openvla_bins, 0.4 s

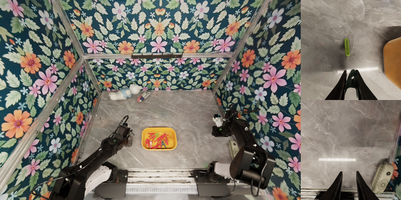R 449 234 832, 0 47 88, 100 -1 0, 31. L -161 286 863, 11 22 97, 99 -1 -11, 20. Camera 904, -1 -63 -77

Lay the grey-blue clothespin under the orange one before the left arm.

128 128 128 128 128 128 83 127 137 139 112 121 130 26
